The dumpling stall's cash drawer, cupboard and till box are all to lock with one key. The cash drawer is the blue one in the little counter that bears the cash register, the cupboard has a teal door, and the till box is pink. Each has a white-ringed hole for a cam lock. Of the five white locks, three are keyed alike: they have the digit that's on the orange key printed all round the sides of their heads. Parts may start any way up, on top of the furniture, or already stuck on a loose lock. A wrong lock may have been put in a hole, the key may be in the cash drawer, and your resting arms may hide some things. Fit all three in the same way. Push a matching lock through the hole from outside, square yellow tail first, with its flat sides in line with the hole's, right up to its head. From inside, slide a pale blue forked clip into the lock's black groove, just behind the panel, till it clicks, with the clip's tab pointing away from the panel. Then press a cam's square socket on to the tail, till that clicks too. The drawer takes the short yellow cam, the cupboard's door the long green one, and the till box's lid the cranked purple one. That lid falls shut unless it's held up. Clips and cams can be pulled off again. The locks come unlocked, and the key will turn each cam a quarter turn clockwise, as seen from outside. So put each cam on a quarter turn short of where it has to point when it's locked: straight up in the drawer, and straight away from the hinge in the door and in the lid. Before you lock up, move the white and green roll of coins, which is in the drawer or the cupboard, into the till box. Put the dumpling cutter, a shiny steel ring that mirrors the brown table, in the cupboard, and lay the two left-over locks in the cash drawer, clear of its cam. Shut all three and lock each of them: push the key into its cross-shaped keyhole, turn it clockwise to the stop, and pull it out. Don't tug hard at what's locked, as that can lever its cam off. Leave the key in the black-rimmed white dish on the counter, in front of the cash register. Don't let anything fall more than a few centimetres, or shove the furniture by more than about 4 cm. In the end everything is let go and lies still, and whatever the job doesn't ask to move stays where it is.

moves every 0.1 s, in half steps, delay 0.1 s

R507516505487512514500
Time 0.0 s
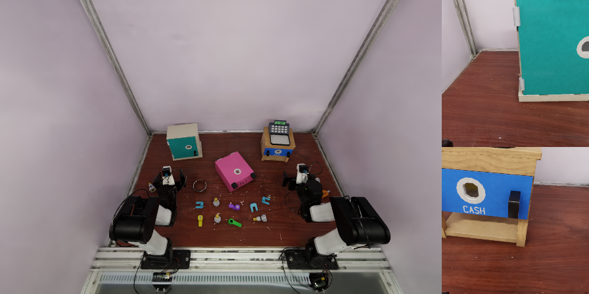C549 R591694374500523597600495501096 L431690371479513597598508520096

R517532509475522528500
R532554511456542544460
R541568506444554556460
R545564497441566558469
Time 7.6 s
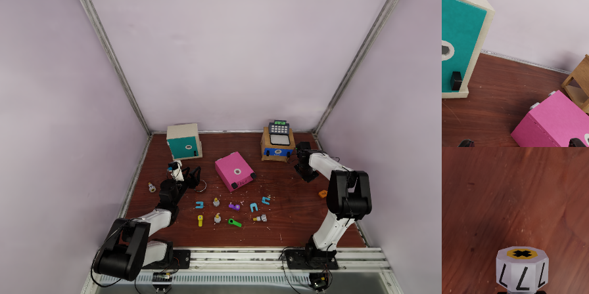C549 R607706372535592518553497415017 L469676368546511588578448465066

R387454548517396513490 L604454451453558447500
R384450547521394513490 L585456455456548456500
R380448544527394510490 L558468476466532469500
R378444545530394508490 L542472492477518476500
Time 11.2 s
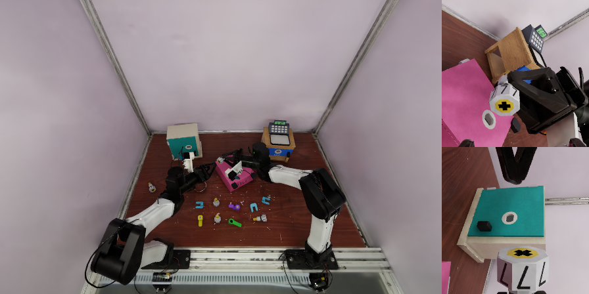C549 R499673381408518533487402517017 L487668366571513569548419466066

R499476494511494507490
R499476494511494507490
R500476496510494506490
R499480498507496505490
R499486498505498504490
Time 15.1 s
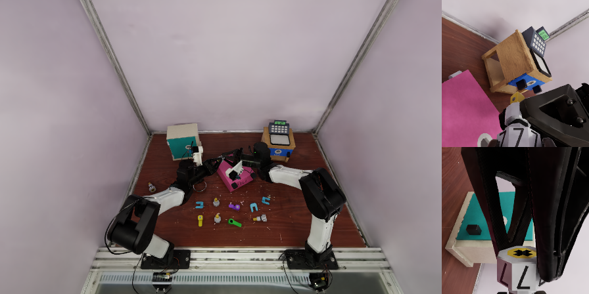C549 R499670380406514531490401512017 L496670375572513568548420464029

L499504498498500501471
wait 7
R500500500502500499516
R500500500502500499516
R500498500502500499514
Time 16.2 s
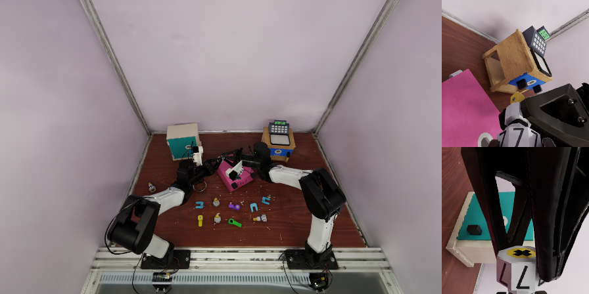C549 R499670380406514531490401512024 L496671375572514568548419465029

L500492500
L500490500
L500490500
L500490500
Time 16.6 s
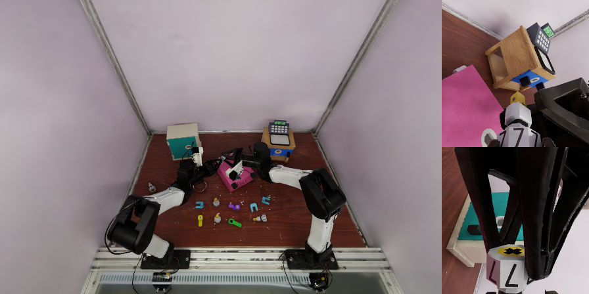C549 R499670380406514531489401512032 L496672375572515568548419467029

L500490500
L500490500
L498490501
L500492500
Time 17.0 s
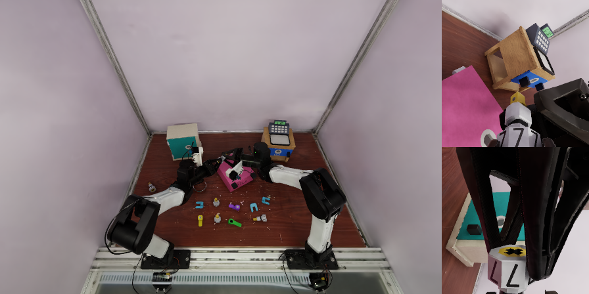C549 R499670380406514531489401511032 L496672375572515568548419466029

L500494500
hold
hold
hold
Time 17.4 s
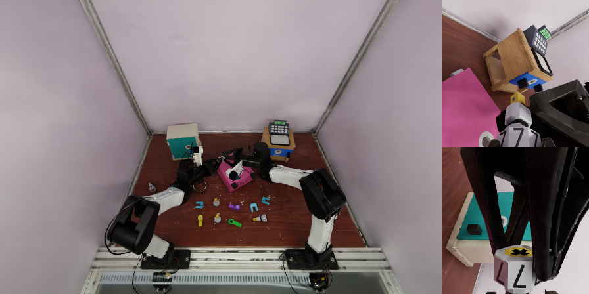C549 R499670380406514531489401511032 L496671375572513568548420465029

hold
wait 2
R514484492504498502500 L465520516503482505490
R529470483505498504500 L429536530506466510490
R547472477 L397548542510446513490
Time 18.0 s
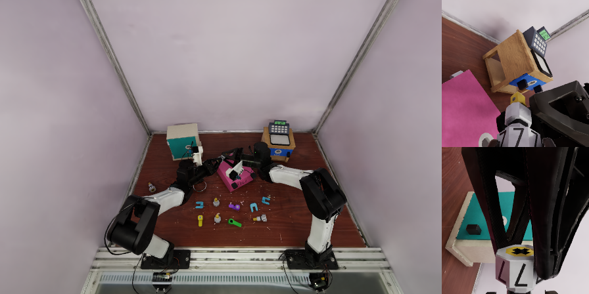C549 R500668380406513532490401511032 L494671376569512571550421465029

R554482473 L375552552512430512490
R546494480 L362556553512422512490
R535504484499496498500 L354558548510418513490
R517520490496496498500 L351558538507418512490
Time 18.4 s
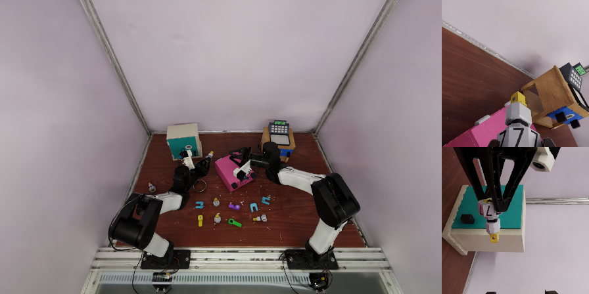C549 R509664378407512534491401509032 L476679383541512591565426481029

R507532492494496497500 L355552529507420512490
R500534493494496497500 L377548519504434511490
R499530494494496497500 L393548511502444511490
R500526496495496499500 L427540517499462505490
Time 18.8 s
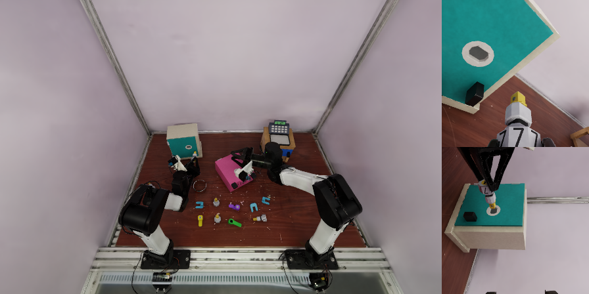C549 R510665378407512534490401509032 L458686387508511599572431502029

R500526496495496499500 L454536524497476502490
R500526496495496499500 L477520536497488499490
R500526496495496499500 L493502548501496495490
R498524497495496499500 L496500537
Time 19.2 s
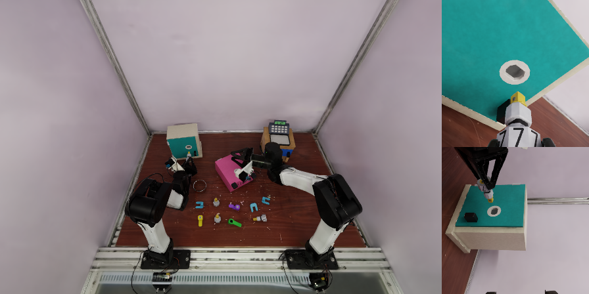C549 R510665377406512533490401510032 L454688391500510599572431507029

R498520501 L495514519
R498516501 L494528506492498498490
R498508501 L495530503492498498490
L493530504492498498490
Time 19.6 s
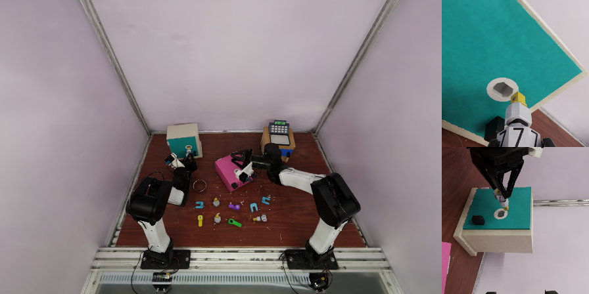C549 R509668377406514531489401512032 L454685394499507600572430505029

L495530503492498498490
L495524503492498498490
L497512502
L497506502
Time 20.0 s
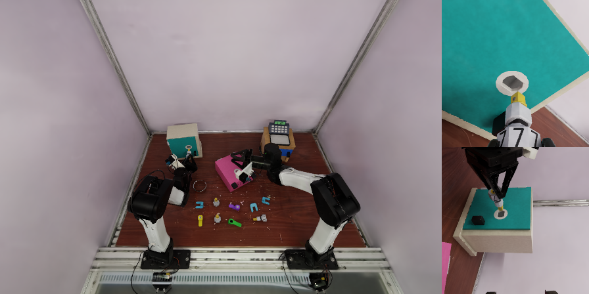C549 R509668377406514531489401511032 L453688394499510599571430508029

L498504501
hold
hold
hold
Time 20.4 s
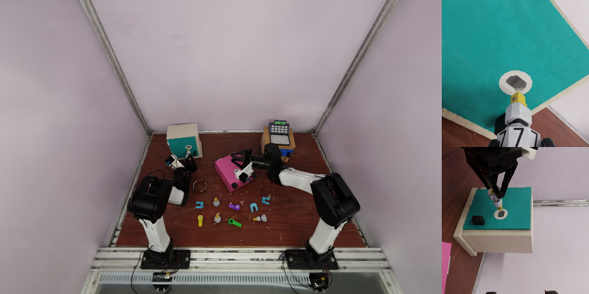C549 R509668377406514531489401512032 L453689394498511599571430509029

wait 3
L500500504
L501502509
L501504513
L498508513498498501490
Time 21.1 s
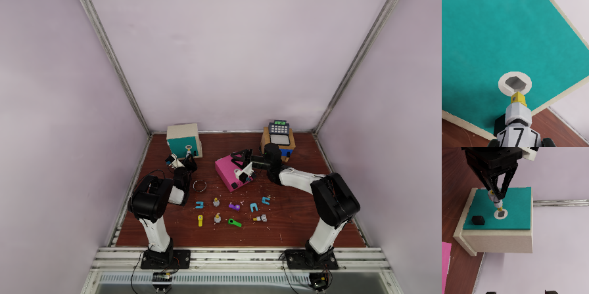C549 R509668377406514531489401512032 L453689395498511599571430509029

L498506513
L498504513
L498504508
L498506504
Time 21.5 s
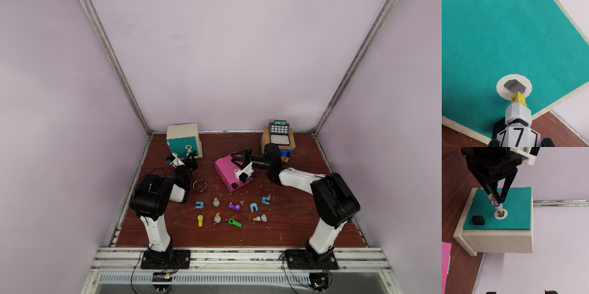C549 R509668377406514531489401512032 L453689397498511599571430509029

L497506499
L497504499
L497504499
L497504499
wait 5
L498500501
L499500503
L498500504
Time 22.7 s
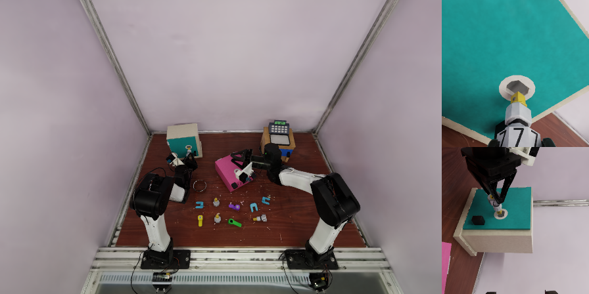C549 R509668377406514531489401512032 L453690397498511599571430510029

L499500505
L499498510500498500490
L498496513
L499496514
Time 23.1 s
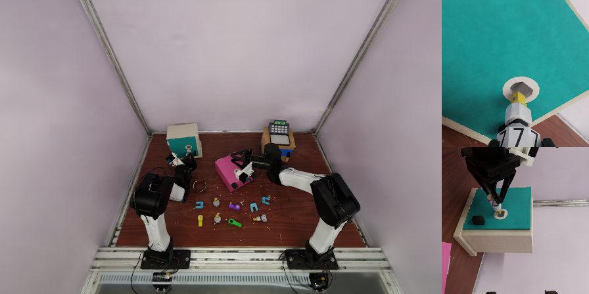C549 R509668377406514531489401512032 L452690398497512599571430510029

L499496514
L500496512
L499496510
L501498506
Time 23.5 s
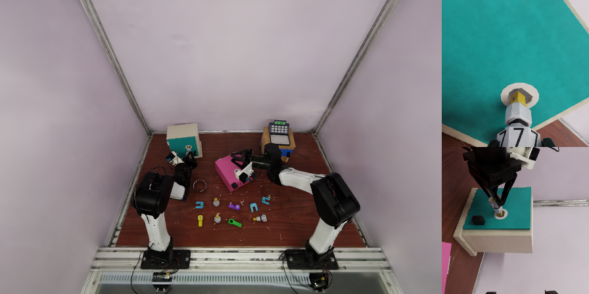C549 R509668377406514531489401512032 L452690400497512599571430511029

L500498504
L500498504
L502496503
L502496503
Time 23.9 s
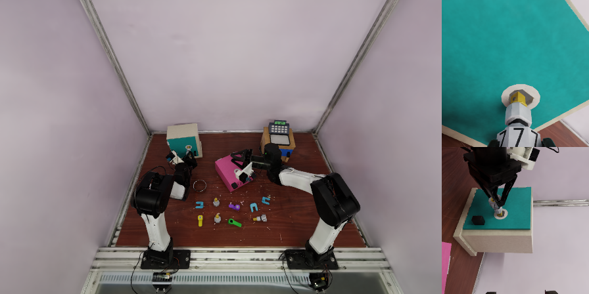C549 R509668377406514531489401512032 L452690400496512599571430511029

hold
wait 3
L501500502
L502500503
L501500506
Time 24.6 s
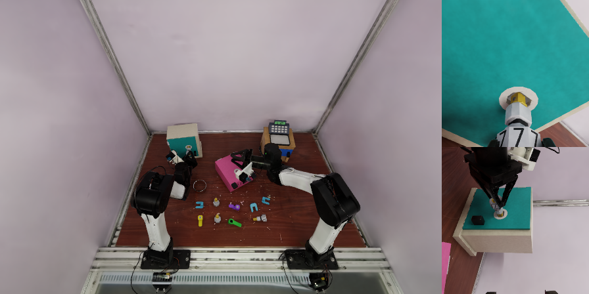C549 R509668377406514531490401511032 L452689401496512599571430511029

L501502506
L501502506
L499502505
L497500506
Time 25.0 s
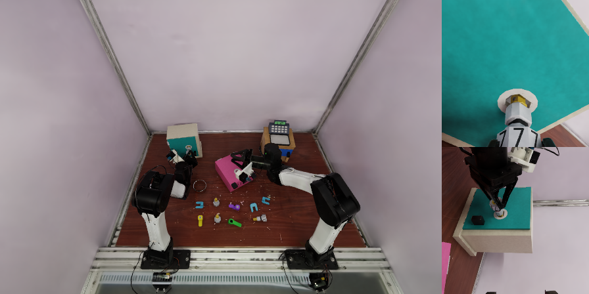C549 R509668377406514531490401511032 L452690402496512599571430511029

L496500509
L496500509500498500490
L496500509
L499502505
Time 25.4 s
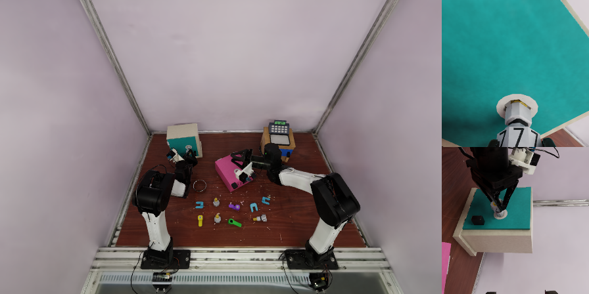C549 R509668377406514531490401511032 L452689403496511599571430511029

hold
hold
hold
L501502509
L500502516498502501490
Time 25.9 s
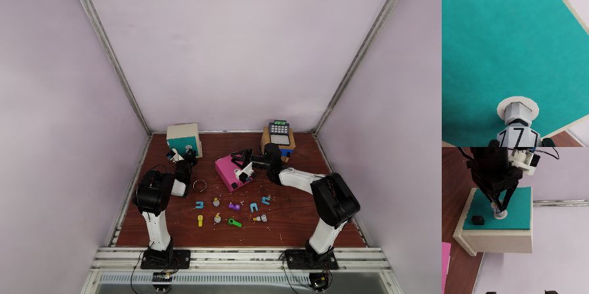C549 R509668377406514531490401512032 L452689404495511599571430511029

L499502522
L500502521497506499490
L502504515
L501502513
